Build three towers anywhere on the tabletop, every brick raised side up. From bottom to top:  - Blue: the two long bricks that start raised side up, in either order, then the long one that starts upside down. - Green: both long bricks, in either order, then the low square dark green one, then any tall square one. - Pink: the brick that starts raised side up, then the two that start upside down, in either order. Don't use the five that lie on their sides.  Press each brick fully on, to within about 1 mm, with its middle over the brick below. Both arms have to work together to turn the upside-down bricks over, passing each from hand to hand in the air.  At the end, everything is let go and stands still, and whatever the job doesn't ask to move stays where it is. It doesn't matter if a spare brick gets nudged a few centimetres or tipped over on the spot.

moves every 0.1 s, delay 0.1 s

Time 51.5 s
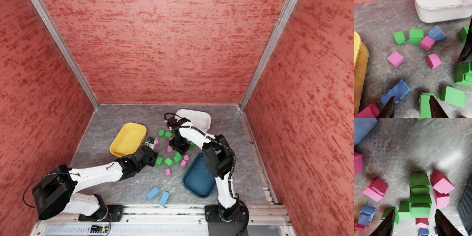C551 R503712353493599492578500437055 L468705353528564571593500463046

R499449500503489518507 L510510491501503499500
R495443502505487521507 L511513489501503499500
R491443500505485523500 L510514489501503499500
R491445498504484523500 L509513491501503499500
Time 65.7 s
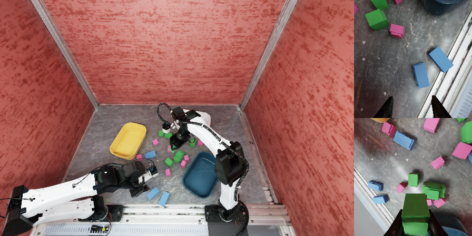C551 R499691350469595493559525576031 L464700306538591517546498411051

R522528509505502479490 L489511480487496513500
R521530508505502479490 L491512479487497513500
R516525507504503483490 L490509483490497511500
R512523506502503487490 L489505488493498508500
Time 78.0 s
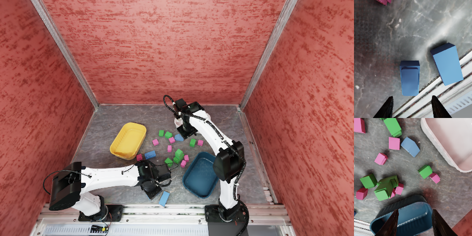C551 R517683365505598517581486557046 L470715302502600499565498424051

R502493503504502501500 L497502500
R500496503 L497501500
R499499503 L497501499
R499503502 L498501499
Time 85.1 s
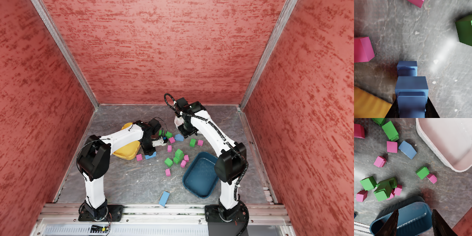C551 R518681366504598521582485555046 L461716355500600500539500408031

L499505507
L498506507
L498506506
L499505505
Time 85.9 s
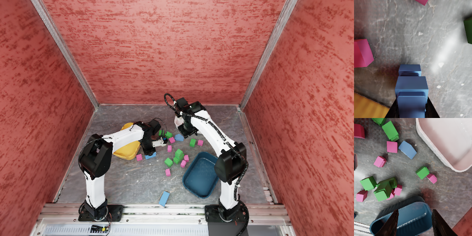C551 R518681366504598521582485555046 L460718357500600500538500408031

L499499503
L499500502
hold
hold
hold
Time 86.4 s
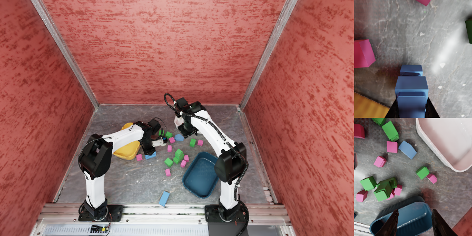C551 R518681366504598521582485555046 L460718357501600501538501408031

hold
L499500500
L497500501
L497500501500499500490
L498501500
L500502499499499500490
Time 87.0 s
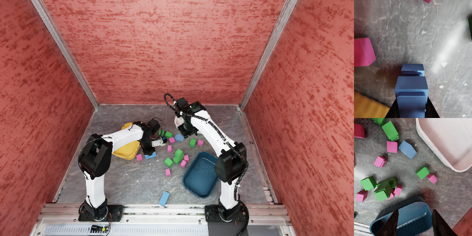C551 R518681366504598521582485555046 L459719358501600501539500408031

L500503499
L501504499499500501490
L500505499
L500506499498500501490
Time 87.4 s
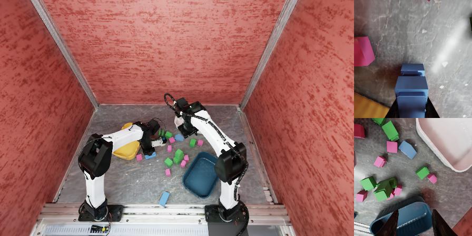C551 R518681366504598521582485555046 L459719357500600500539500408031

L500506499
L500507498498500501490
L500507498498500501490
L500506498
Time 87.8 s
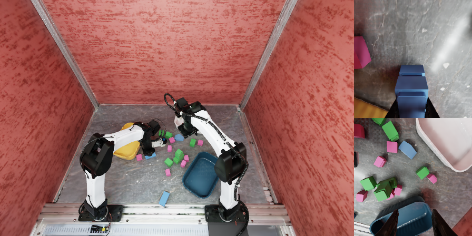C551 R518681366504598521582485555046 L459721357500600499539499408031

L500505499
L500505499
L499505499
L499505499
L500505499
L500505499
L500505499
L500505499
L499505499
L492512487494500504490
L485519475489500507490
L485519475489500507490
L484522472488496509490
L482523470487492510490
L483523471487500509490
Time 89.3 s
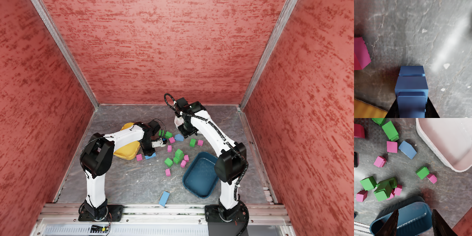C551 R518681366504598521582485555046 L459722357499600498540499408031

L483522472487509507490
L484521473487502508490
L485521473488494508490
L487522477490495507490
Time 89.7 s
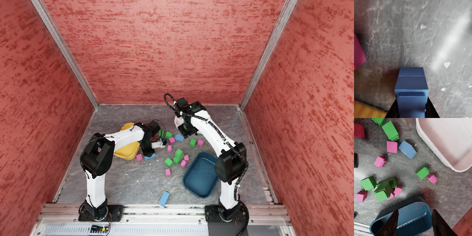C551 R518681366504598521582485555046 L458722356498600498538499407031

L488526479490500506490
L490525483492501505490
L491526485494501504490
L491527484494501504490
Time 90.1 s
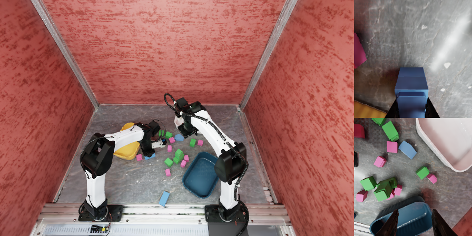C551 R518681366504598521582485555046 L458722356499600498539499408031

L490527482494501504490
L496512493497501502490
L503498503501501500490
L503500502
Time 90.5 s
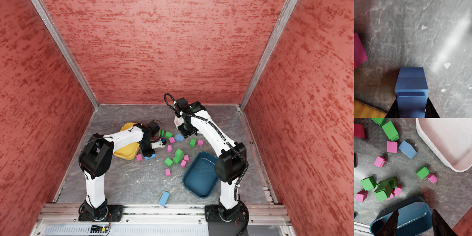C551 R518681366504598521582485555046 L458722356500600500539500408031

L502501501
L502501501
L502501501
L502501501
L502501501
L502501501
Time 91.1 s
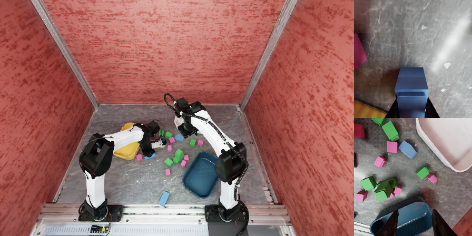C551 R518681366504598521582485555046 L458722356499600499539500408031

hold
hold
L500498500500500500524
L500496499500499500524
L500496500500499500523
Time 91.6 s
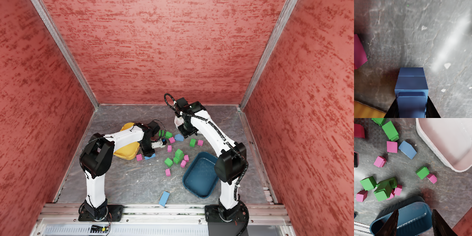C551 R518681366504598521582485555046 L458723357499600499539499408053

L500493500
L500491501
L501491501
L501491501
L501491500
L500476502
L498462503502497498500
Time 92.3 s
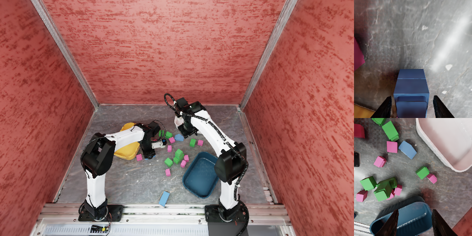C551 R518681366504598521582485555046 L458723357499600498539499408055

L498460503502497498500
L487462507504493496500
L476466513505488494500
L470469517505486493500
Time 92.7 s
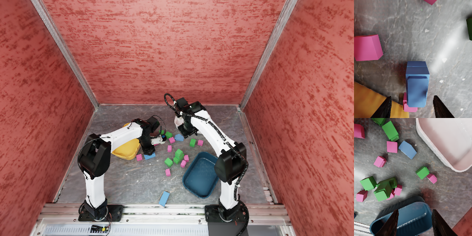C551 R518681366504598521582485555046 L457714359500600501541501409055

R488505497502501502500 L469472521506485492485
R476510493504501504500 L472475522506485491485
R469514490505502505500 L474477523507486491492
R464513489508504507500 L475477526508486490500
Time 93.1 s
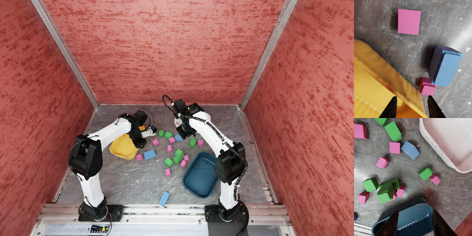C551 R514684364504598520582485555046 L445709366504600505556502417041

R462508492511506509500 L477476527510487490500
R460505494513507510500 L478474529511487489500
R471500499512506508500 L487477523510491491500
R471501500512507509500 L486476525510490491500
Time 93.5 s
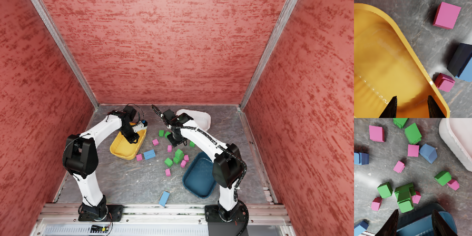C551 R502691359499597524583487554046 L435706373508599510568502426041

R469502498512507509500 L484476527511489490500
R464505496513507510500 L479474530512488489500
R470501497511506508500 L484477525510490491500
R470501499512506509500 L485477525510490492500
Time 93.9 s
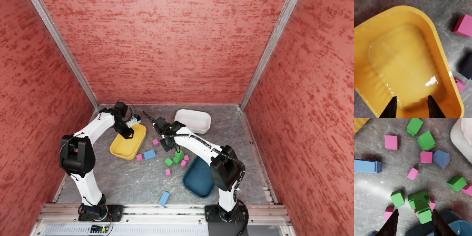C551 R490695354494595532585488551046 L426703380512598517577501437041

R468502500512507509500 L485477527511490491500
R464508497512508509500 L481478530511489490500
R470506498510506508500 L483482526509490492500
R469510499510507508500 L488485523508492493500
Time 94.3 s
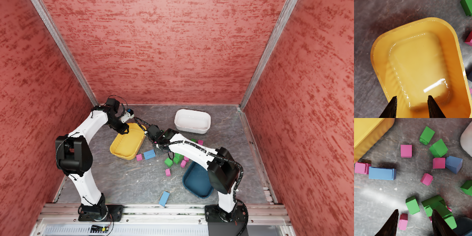C551 R480696351488591540587490547046 L419698386515596525584501446041

R468515500510507508500 L493490520507494494500
R463518498511508508500 L493492520506494493500
R470514498509506507500 L494493518506495494500
R469512499509506507500 L496493515505497495500
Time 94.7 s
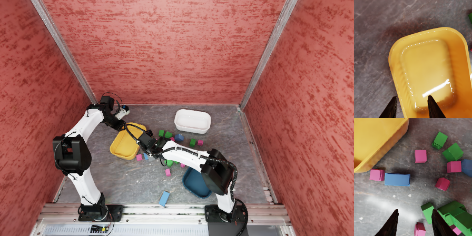C551 R471701349486588545589492544046 L417696389517594528587500450041

R468511500510507508500 L501494512505499496500
R463513499511508509500 L504495510504500497500
R469509500510506508500 L504495509504500497500
R468504500510506509500 L504495509504500497500
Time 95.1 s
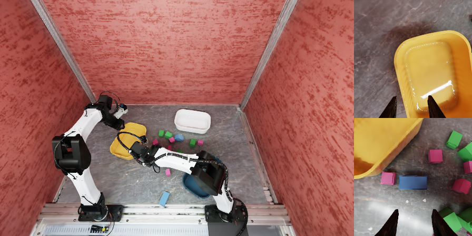C551 R461709344484585550591493542046 L415696390517594529588499452041

R469499504511507510500 L504495509504500497500
R469500505511507510500 L503496509504500498500
R471501503510506509500 L502497507503500498500
R475500503509505508500 L501499504
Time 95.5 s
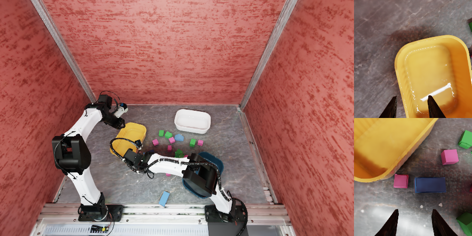C551 R454711343482582555592495538046 L416695391519593532588499452041

R482495506508505507500
R486495508507505507500
R489497508506504506500
R489499507506504506500
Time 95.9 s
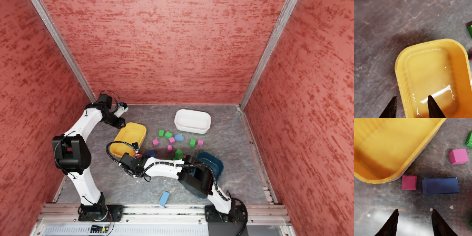C551 R450713342480579558593496536046 L417695392520592533588498452041

R489501505506503505500
R489502504506503505500
R490502504506503505500
R492501505505503504500
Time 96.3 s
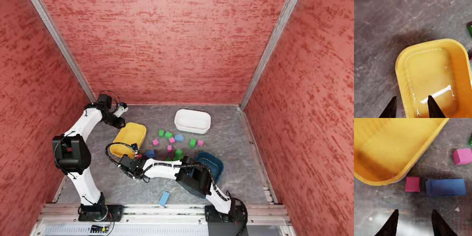C551 R448715342479578559593498536046 L416695392520592533588498452041

R494500506505503504500
R496498506504502503500
R496497506504502503500
R497497505504502503500
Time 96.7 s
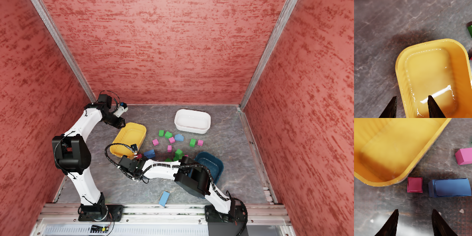C551 R447716342479577560594498535046 L416695392520592533588498452041

R497497505504502503500
R498498505504502502500
R500500503
R501502501
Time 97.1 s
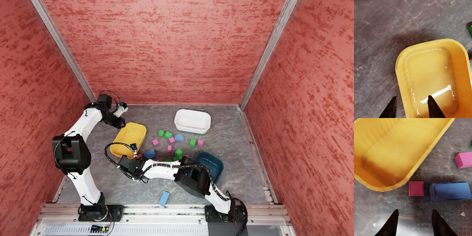C551 R446714343477574563594500534046 L416695392520592533588498452041

R502503499
R502503499
R502503499
hold
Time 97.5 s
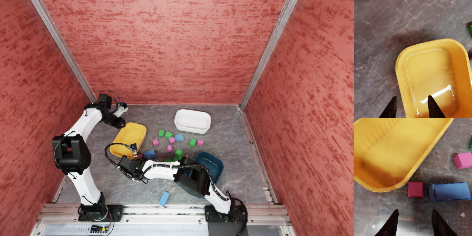C551 R446715343478574564594499533046 L416695392520592533588498452041

hold
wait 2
R498509508
R497516514
R496520517
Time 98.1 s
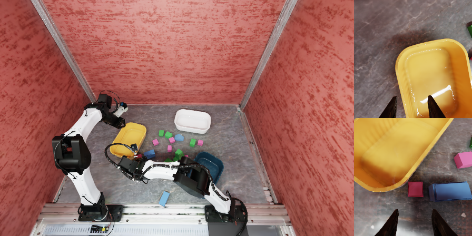C551 R446716343478574564594499533046 L416695392520592533588498452041

R495517519
R493509518
R490503515499498503500
R488499512499498503500
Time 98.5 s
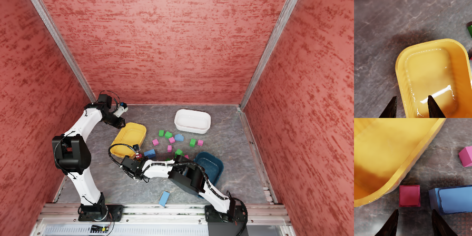C551 R447725348482575564595496531046 L416695392520592533588498452041

R488497511500498504500
R490496509500498503500
R491497508499497503500
R491499509499497502500
